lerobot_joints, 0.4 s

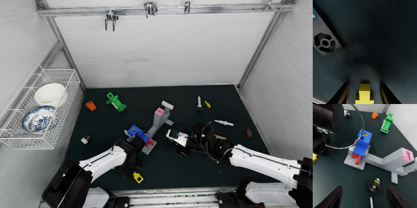R joints 49 70 42 -3 -7 -23, 233 -5 172, 46 71 -53, 89 -36 27, 69. L joints -36 76 36 -49 0 -79, 148 198 18, 0 -1 -100, 68 -73 0, 49. Camera -129 82 875, 64 -2 -77, -4 -100 -1
{"right_j1.pos": 48.5, "right_j2.pos": 69.9, "right_j3.pos": 41.9, "right_j4.pos": -3.5, "right_j5.pos": -7.3, "right_j6.pos": -23.0, "right_grip.pos": 77, "left_j1.pos": -35.9, "left_j2.pos": 76.1, "left_j3.pos": 35.8, "left_j4.pos": -49.4, "left_j5.pos": 0.3, "left_j6.pos": -78.5, "left_grip.pos": 55}

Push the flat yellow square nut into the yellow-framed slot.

{"right_j1.pos": 48.5, "right_j2.pos": 69.9, "right_j3.pos": 41.9, "right_j4.pos": -3.5, "right_j5.pos": -7.3, "right_j6.pos": -23.0, "right_grip.pos": 78, "left_j1.pos": -35.7, "left_j2.pos": 76.1, "left_j3.pos": 35.7, "left_j4.pos": -48.9, "left_j5.pos": 0.3, "left_j6.pos": -78.5, "left_grip.pos": 9}
